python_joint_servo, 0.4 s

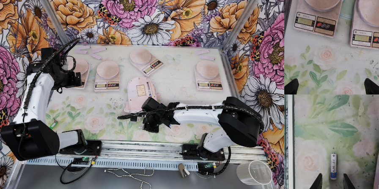R joints 62 85 39 -19 -12 -23, 117 -12 42, 2 46 -89, 100 -3 1, 29. L joints 12 69 64 -60 0 1, 266 362 194, 40 8 -91, 21 -98 0, 93. Camera -167 -12 842, 51 2 -86, 4 -100 0
right.servo_j([1.084, 1.490, 0.683, -0.329, -0.205, -0.405])
right.gripper.move(0.029)
left.servo_j([0.214, 1.210, 1.114, -1.053, 0.006, 0.011])
left.gripper.move(0.093)

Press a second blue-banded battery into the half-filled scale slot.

right.servo_j([1.076, 1.512, 0.698, -0.318, -0.242, -0.427])
right.gripper.move(0.030)
